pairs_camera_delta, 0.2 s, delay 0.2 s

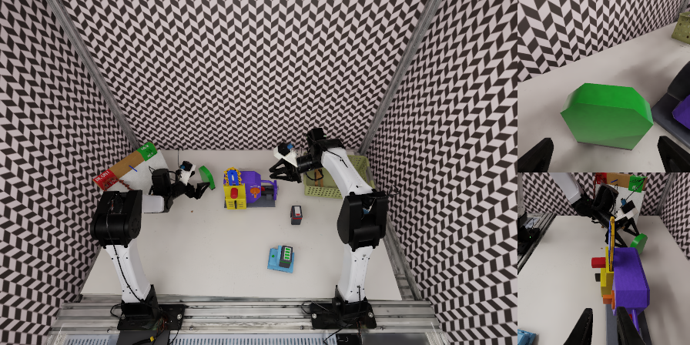R 52 3 819, -91 28 31, -2 -77 63, 24. L -258 28 1013, 60 -34 73, 77 48 -41, 93. Camera 878, 0 -63 -78

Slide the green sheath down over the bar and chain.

R: position x=+0 y=+0 z=+0 rotation rx=-0.1 ry=+0.0 rz=+0.0 grip=+1 | L: position x=+5 y=+1 z=+8 rotation rx=+1.1 ry=+4.5 rz=+6.3 grip=+1
